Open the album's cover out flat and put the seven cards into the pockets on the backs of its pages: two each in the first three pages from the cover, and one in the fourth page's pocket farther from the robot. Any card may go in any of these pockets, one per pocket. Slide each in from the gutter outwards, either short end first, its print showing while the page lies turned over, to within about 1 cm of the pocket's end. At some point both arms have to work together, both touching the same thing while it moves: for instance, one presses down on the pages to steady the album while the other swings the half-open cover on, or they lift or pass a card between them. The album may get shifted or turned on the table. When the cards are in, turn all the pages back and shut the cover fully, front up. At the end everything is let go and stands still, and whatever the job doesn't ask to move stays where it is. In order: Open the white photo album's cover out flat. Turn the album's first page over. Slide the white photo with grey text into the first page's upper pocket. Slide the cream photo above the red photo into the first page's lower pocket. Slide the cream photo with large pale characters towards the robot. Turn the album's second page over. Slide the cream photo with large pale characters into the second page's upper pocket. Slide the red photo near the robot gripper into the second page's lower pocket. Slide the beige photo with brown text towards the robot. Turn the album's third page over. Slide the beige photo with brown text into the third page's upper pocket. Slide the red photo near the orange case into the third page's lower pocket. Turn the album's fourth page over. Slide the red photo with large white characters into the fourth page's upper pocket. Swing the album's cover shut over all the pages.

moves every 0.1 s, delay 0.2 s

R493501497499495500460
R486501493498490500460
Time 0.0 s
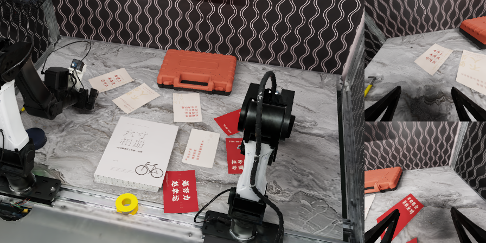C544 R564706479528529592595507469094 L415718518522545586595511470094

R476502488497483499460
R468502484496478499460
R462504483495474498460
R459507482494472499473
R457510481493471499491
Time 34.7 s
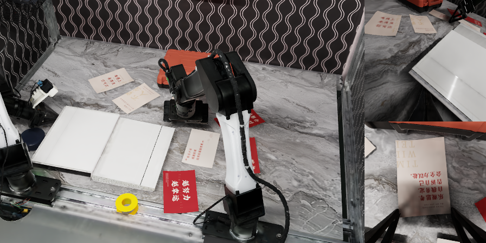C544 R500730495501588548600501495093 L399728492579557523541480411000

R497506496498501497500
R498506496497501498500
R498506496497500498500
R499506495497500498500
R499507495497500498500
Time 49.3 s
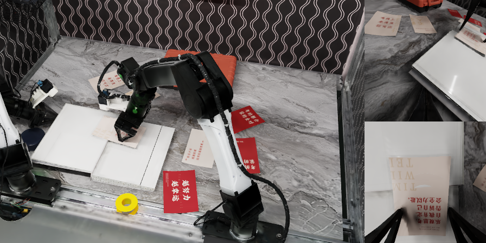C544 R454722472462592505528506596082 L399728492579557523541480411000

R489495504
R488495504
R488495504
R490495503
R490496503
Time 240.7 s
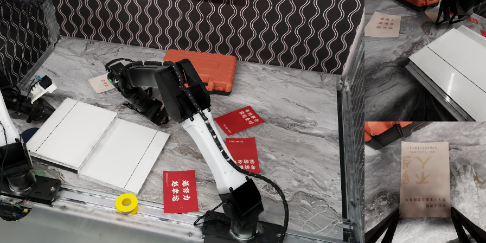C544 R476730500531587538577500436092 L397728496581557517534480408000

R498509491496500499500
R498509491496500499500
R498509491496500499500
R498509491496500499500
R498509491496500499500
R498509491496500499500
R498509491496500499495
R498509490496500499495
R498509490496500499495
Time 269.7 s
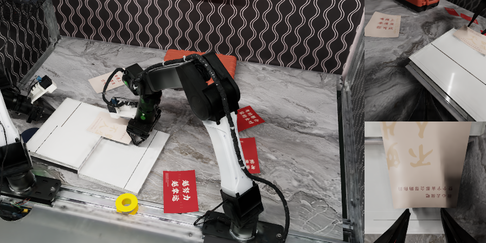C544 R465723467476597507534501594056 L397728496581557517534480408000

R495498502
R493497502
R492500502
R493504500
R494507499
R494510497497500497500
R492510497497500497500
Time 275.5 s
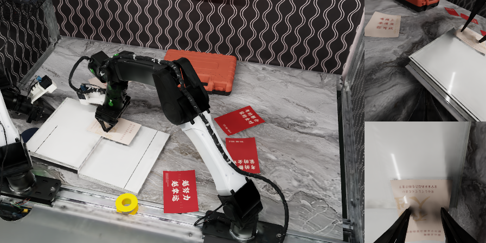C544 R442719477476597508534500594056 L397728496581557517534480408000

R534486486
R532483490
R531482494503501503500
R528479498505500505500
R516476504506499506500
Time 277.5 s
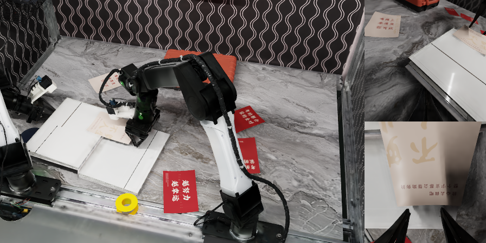C544 R466723465483598503536503593056 L397728496581557517534480408000

R499479505504499505500
R498486504503499504500
R498494501
hold
hold
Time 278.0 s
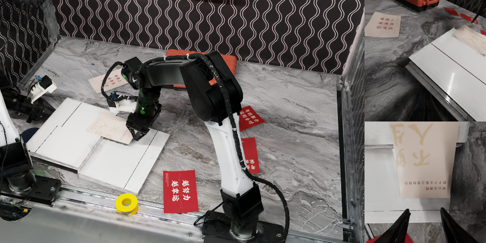C544 R466717467477597507535501594056 L397728496581557517534480408000

hold
R501505500501500503500
R501509501502500506500
R501508501502500505500
R498505503503500506500
R495503505504500507500
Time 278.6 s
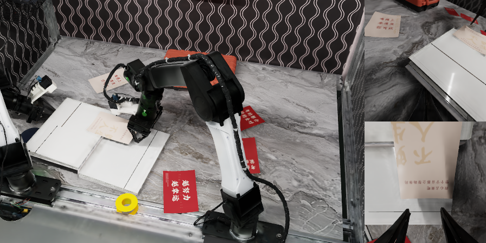C544 R467720466475597507535502594056 L397728496581557517534480408000

R496504503504499507500
R497505503503500507500
R496506504504499508500
R496505504504499508500
R496502504503499506500
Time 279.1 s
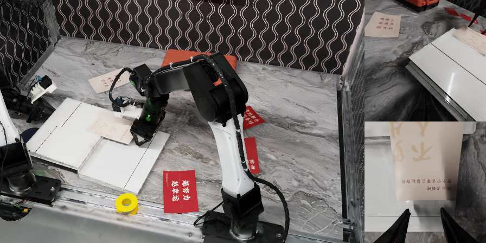C544 R467723466468594509535502594056 L397728496581557517534480408000

R495498505503500504500
R495496504503500503500
R496497502
R498498501
R498499500
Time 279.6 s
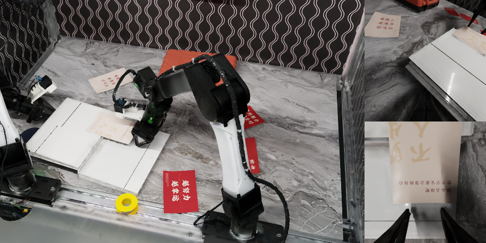C544 R467724467464593512534501594056 L397728496581557517534480408000

hold
hold
hold
R497500501
R494501502
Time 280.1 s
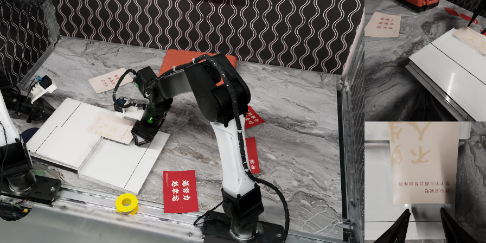C544 R466724467463592513534501594056 L397728496581557517534480408000

R493500502
R491501503
R488501504
R488501505
R488503505
R489506505
R490509504498501498500
R490510503497501498500
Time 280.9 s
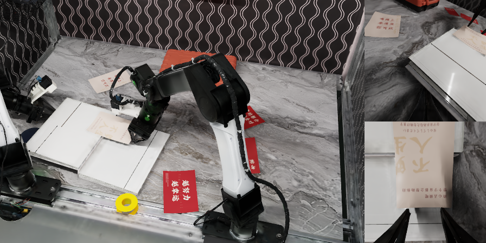C544 R463721468461591514534500594056 L397728496581557517534480408000

R491511502497501497500
R491510502497500497500
R491510502497500497500
R491511502497501497500
R492511501497501497500
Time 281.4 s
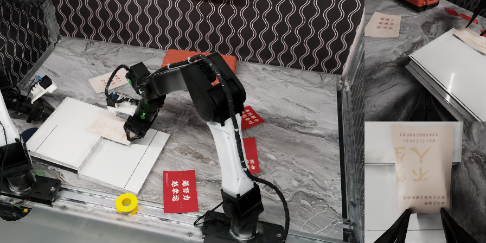C544 R460721470461591514534500594056 L397728496581557517534480408000

R495512500497501497500
R497512499497501497500
R499512499498501497500
R499512499498501497500
R499512499498500497500
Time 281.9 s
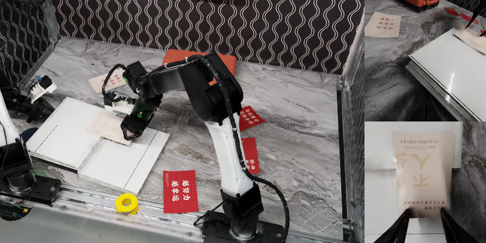C544 R458721470460591514534500594056 L397728496581557517534480408000

R499510500498500497500
R500506501
R501502501
hold
hold
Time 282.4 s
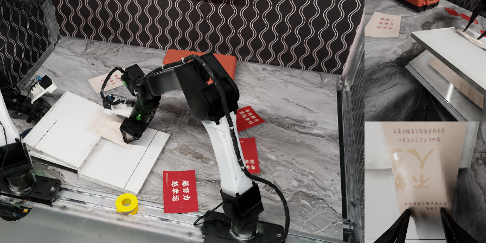C544 R458724470463592512534502594056 L397728496581557517534480408000

hold
R500497500
R500493500
R500490500
R501488500
R502486500
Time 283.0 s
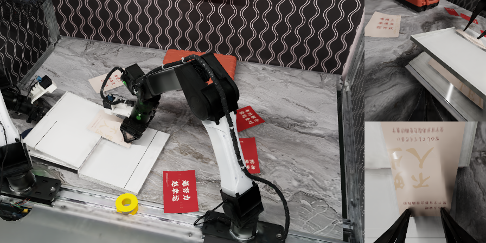C544 R458723470464592512534502594056 L397728496581557517534480408000

R503483499
R509483498
R514482497
R519482495502500502500
R523486492
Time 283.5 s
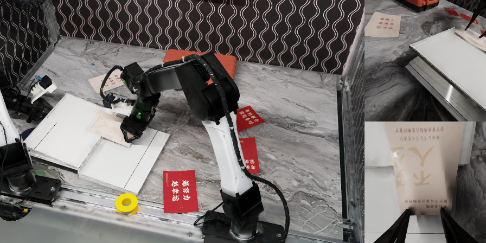C544 R459722469465593511534502594056 L397728496581557517534480408000

R523494492
R519499493
R511498495502498502500
R505498499503498503500
R501497501504498504500
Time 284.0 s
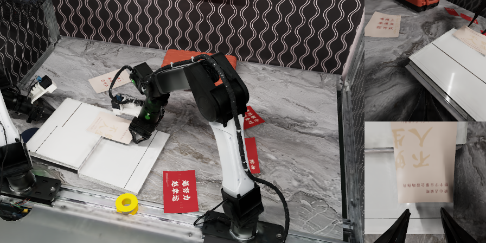C544 R466722466467594510536503593056 L397728496581557517534480408000

R500497502504499504500
R501499502503499504500
R501500502503499504500
R501501502502499503500
R501501502502499503500
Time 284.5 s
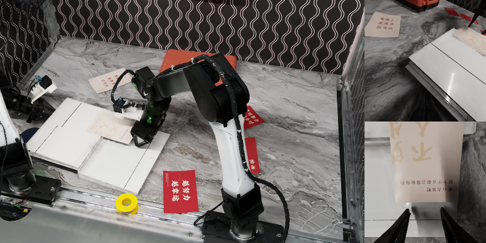C544 R466724466466593511535502594056 L397728496581557517534480408000

R501500502502499503500
R502500501501499503500
R502500500
R502499500
R502499499
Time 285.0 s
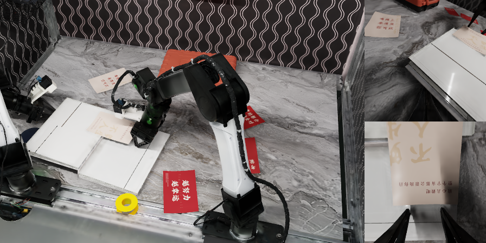C544 R466724467465593512535501593056 L397728496581557517534480408000

R502499499
R500498499
R499496500
R499496500
R500496499
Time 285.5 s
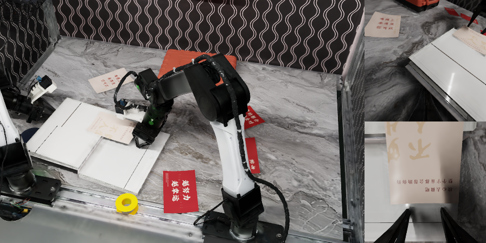C544 R467725467463592512535502594056 L397728496581557517534480408000

R500497500
R500497500
hold
hold
hold
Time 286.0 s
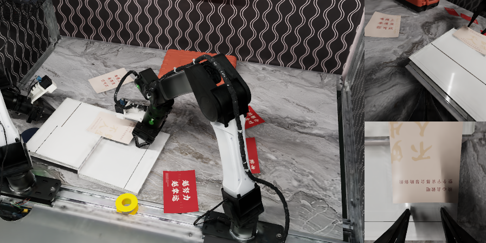C544 R467725466463592512534502594056 L397728496581557517534480408000

hold
R497500501
R494500502
R495500502
R493499505
R490499506
R491500505
R490503503
R490507502
R491507502
R491509502498501497500
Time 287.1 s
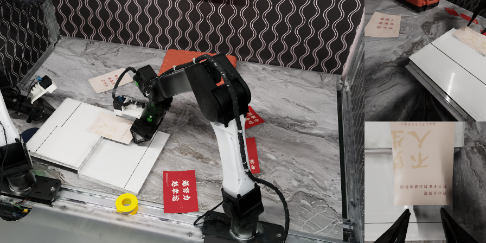C544 R465722468461591514534500594056 L397728496581557517534480408000

R491510501498501497500
R493511501498501497500
R495511501498501497500
R498511501498501497500
R498511501498501497500
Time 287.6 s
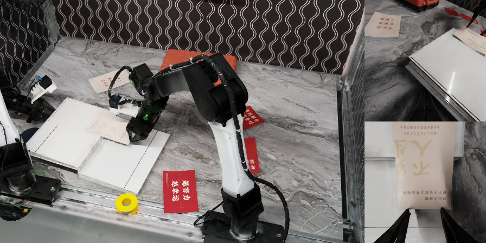C544 R462722469461591514534501594056 L397728496581557517534480408000

R498511501498501497500
R498511501498501497500
R499509500498501497500
R499505499
hold
hold
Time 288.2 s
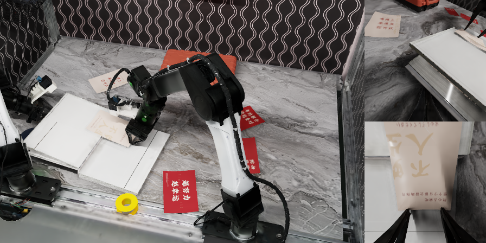C544 R462724469463592512534502594056 L397728496581557517534480408000

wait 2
R503499499501500502500
R505498499502500503500
R508497497503500506500
R510495497503500509500
R510493496505499514500
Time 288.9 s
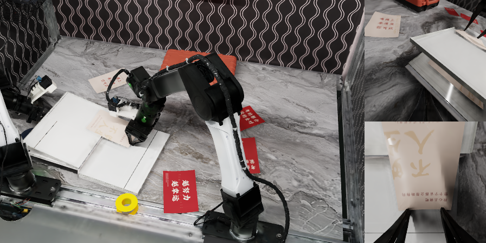C544 R462725468463592513535501594056 L397728496581557517534480408000

R510493497506499517500
R508493497506499516500
R505493498507498517500
R504494498507498518500
R505494497507498518500
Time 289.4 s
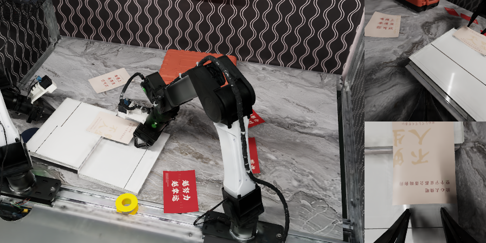C544 R466725467449584518536502593056 L397728496581557517534480408000

R504494498505498513500
R502494498503498508500
R501494498502498504500
R501495498502499503500
R501495498502499503500
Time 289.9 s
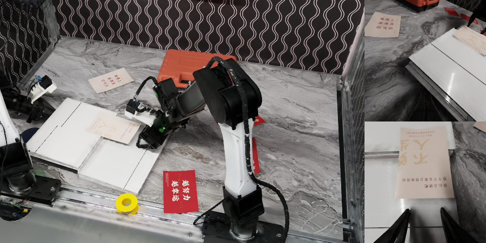C544 R467725467439576521535502594056 L397728496581557517534480408000

R501495498502499503500
R501495498501499502500
R501495499
R500495500
R500496500
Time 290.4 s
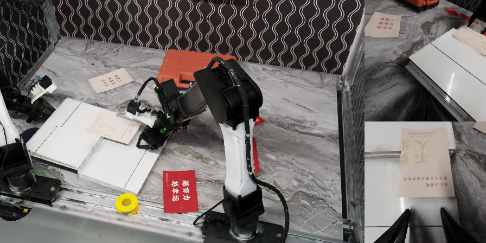C544 R467725466438575521535502594056 L397728496581557517534480408000

R500498500
hold
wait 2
R498501501499500498500
R495501502499500497500
R494501503499500496500
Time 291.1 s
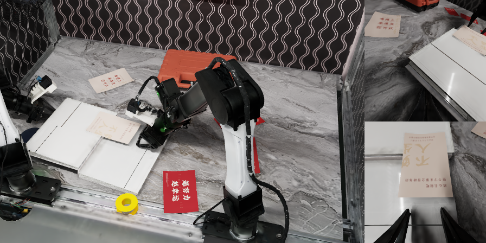C544 R467724466437575521534502594056 L397728496581557517534480408000

R492500507500501496500
R490503507499500494500
R491506505498501494500
R491509505498501494500
R493511503498502494500
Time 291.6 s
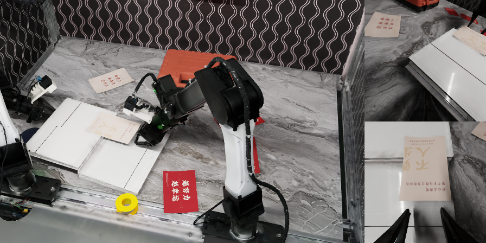C544 R465721468439576521533501594056 L397728496581557517534480408000

R494510503498502494500
R493509505498502496500
R492507506498502497500
R493508506498502497500
R491508505499502497500
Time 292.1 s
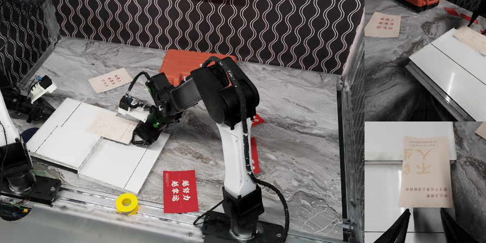C544 R463722468441578520533501594056 L397728496581557517534480408000

R490508505499502497500
R491508505499502498500
R491507506499502498500
R490507506499502498500
R490506506499502498500
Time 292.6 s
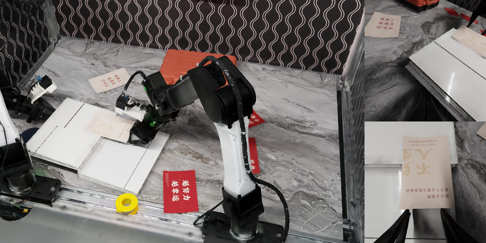C544 R461722469441579519533501594056 L397728496581557517534480408000

R492507504
R495507503499502498500
R497508503499502498500
R497508503499502498500
R497508503499502498500
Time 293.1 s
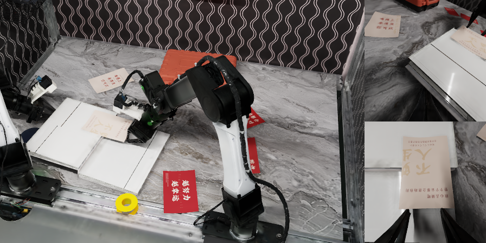C544 R459722469441579519533501594056 L397728496581557517534480408000

R497506503
R498503502
R499500502
hold
hold
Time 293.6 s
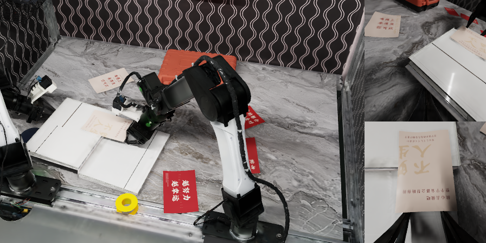C544 R458724470443580519535502594056 L397728496581557517534480408000

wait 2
R497500501
R494500502
R493499503
R493500502
R493500502500500499500
R494501501
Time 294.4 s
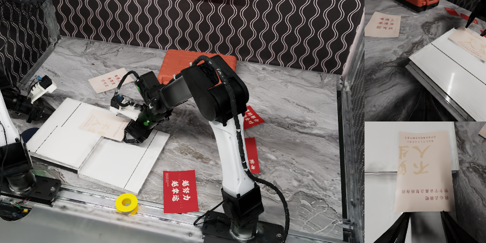C544 R456724471443580520534501594056 L397728496581557517534480408000

R494501502
R494501502499501498500
R495501502
R495501502
R495501501
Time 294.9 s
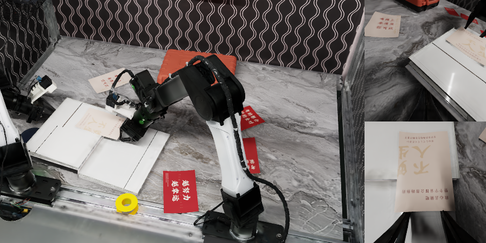C544 R453723473444580520534501594056 L397728496581557517534480408000

R496502501
R495502501498500498500
R495501501498500497500
R495501501498500497500
R496501500498500496500
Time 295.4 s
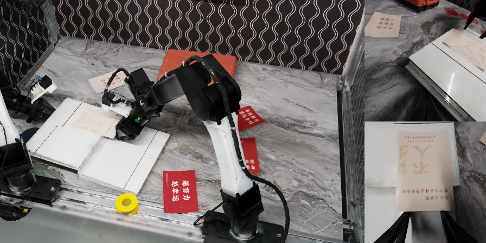C544 R450723474444581520535501594056 L397728496581557517534480408000

R496502500497500494500
R498503500497501494500
R498503500496501493500
R499504498496501491500
R500504498496500492500
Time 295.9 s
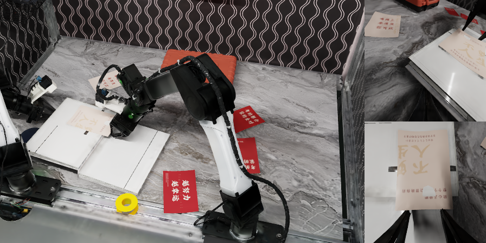C544 R447722475448583519535500594056 L397728496581557517534480408000

R500504497496500491500
R501505497495500491500
R501505498496501492500
R501505497495501490500
R502504496494501488500
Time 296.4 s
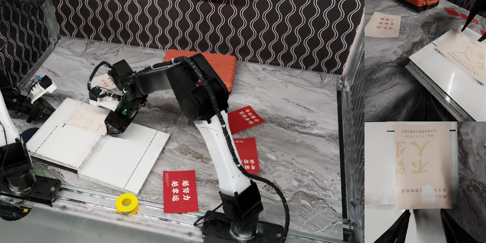C544 R444721477454587517535500594056 L397728496581557517534480408000

R501503497494500487500
R503504496493500486500
R505506494492500484500
R505507494492501483500
R508508492493501486500
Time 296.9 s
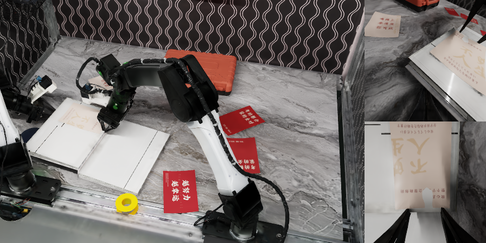C544 R440720479465593513534500594056 L397728496581557517534480408000

R512510490494501490500
R514511489495500492500
R512510492496500494500
R509508494497500496500
R508508495497500497500
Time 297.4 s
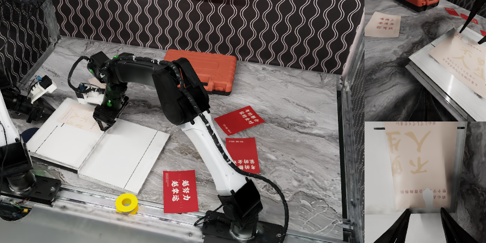C544 R440720478473596510535500594056 L397728496581557517534480408000

R507507496498500497500
R505507496498500498500
R505506497
R504506497
R500500500500500500500
hold
R500499500
R501498500
R501497499
R501496499
R501495499
R501494499
R501494499
R501494499
R501490499499500497500
R502487499497500494500
R497486501498501495500
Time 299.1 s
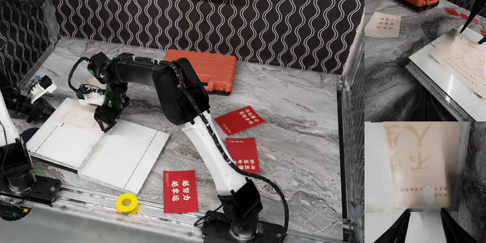C544 R441720477475596509535501594056 L397728496581557517534480408000

R492487501499500496500
R494490498
R493492498
R492493499
R491491502
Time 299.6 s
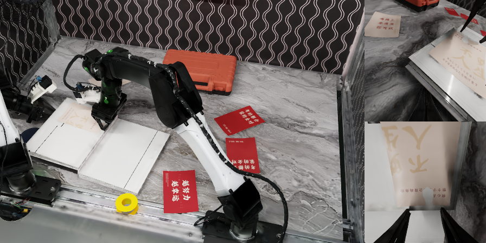C544 R440719477481598506535501594056 L397728496581557517534480408000

R491490503
R493490501
R494490502502501503500
R494490502502501503500
R494490502502501503500
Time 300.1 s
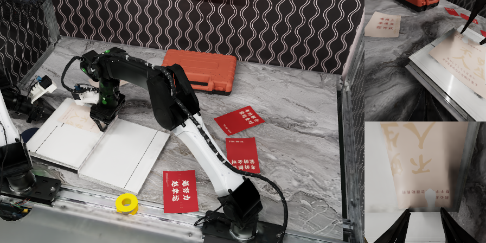C544 R439719477483598505535502594056 L397728496581557517534480408000

R494490502502500503500
R494491502502500503500
R495491503502500503500
R497493502
R498494501
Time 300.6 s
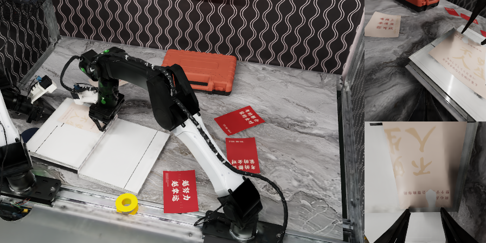C544 R439718477482598505536501593056 L397728496581557517534480408000

R499494501
R499495501
R499495501
R500495500
R500495500
R500496500
R500497500
R500498500
